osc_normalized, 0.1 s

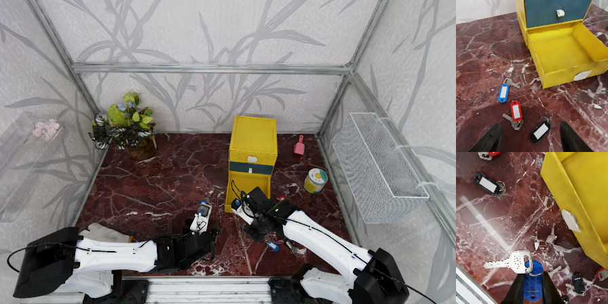R 186 -150 103, 22 20 -95, 78 -62 5, 21. L 200 13 122, 80 -30 -52, -35 -94 -1, 64. Camera -108 -49 898, 63 -1 -78, 0 -100 1

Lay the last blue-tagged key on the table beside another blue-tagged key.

[-0.003, -0.003, -0.061, -0.018, 0.023, 0.050, 0.61, 0.000, 0.000, 0.000, 0.000, 0.000, 0.000, -0.40]
